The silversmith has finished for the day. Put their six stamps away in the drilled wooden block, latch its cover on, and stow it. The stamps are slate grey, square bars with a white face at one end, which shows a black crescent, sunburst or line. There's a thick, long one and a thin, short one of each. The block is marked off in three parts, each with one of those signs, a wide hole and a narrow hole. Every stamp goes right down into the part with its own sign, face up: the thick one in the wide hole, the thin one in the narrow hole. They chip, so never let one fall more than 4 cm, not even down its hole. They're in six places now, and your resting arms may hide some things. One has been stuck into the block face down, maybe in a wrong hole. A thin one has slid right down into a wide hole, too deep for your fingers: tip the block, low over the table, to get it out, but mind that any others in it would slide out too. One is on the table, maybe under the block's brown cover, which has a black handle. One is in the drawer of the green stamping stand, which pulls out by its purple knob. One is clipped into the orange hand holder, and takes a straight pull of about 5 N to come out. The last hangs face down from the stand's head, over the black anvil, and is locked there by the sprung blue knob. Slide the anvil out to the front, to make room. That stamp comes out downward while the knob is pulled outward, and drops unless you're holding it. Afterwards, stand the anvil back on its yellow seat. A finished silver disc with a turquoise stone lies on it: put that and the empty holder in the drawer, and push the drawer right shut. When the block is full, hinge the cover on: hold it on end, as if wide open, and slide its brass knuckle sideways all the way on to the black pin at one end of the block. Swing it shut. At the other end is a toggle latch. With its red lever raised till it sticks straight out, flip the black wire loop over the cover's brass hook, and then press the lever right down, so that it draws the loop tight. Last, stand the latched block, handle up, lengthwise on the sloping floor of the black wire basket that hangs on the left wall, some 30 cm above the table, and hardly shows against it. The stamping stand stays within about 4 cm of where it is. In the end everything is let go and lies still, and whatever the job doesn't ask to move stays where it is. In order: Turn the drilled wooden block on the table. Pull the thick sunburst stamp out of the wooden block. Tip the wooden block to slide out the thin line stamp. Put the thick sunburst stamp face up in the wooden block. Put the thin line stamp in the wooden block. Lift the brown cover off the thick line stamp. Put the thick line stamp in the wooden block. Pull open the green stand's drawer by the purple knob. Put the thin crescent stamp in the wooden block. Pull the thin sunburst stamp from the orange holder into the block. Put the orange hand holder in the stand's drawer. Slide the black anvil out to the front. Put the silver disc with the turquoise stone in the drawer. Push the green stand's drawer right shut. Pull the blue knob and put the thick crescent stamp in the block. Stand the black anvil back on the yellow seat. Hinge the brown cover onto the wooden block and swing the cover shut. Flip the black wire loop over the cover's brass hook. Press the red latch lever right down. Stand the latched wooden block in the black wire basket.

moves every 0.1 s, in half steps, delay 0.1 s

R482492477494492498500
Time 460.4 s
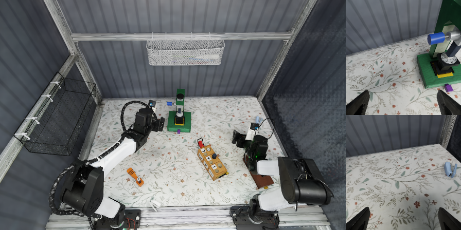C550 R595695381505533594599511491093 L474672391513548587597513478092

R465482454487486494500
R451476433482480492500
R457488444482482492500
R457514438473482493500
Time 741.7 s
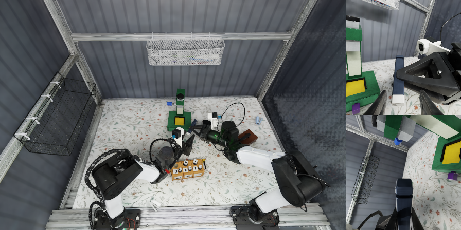C550 R522673372418519555535591520016 L521675365559496581579480442044

L502512520496498505500
L500510515
L497512512
L493510510
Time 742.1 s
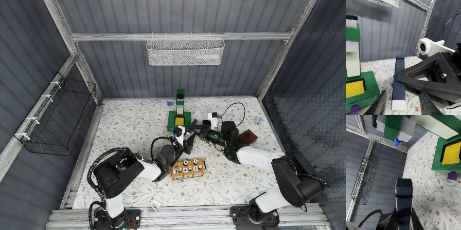C550 R522673372419519555535591520016 L522675367559496581579481442044

L494510508
L493510510498498506491
L494510508498498506491
L494508508498498504482
L498506506499500502482
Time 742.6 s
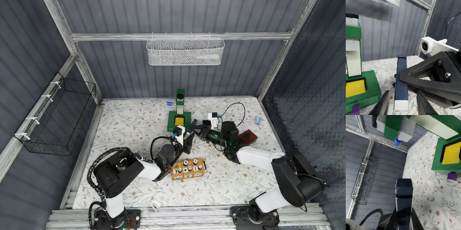C550 R522673372419519555535591520016 L522676367558498581579481442036

L499502502499500502482
L500500500499500502486
L500500500500500500488
L500500500500500500493
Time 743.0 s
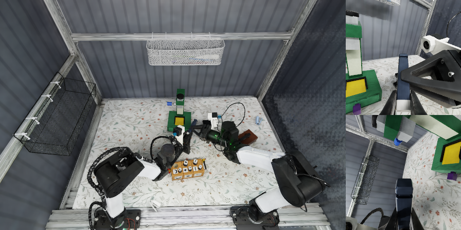C550 R522673372419519555535591520016 L521676368558498581580481442017

L500500500500500500493
L500500500500500500493
hold
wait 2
R498500499500500500524
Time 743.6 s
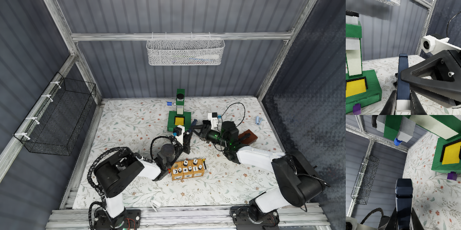C550 R522673372419519555535591520016 L521676368558498581580481442017

R500500500500500500524
R500500500500500500518
L500492500
L500490500
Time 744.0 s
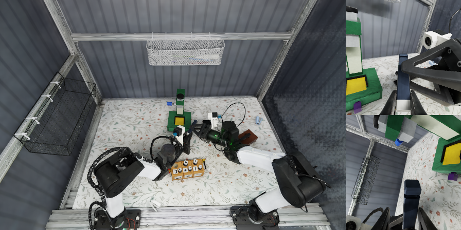C550 R523672372419519555535591521039 L521678368558501581580482443017

L500490500
L500490500
L500490500
R525492507 L500490500
R554480512499502497500 L500492500
R559478515 L500494500
R550500511506508485500 L491498481488494497490
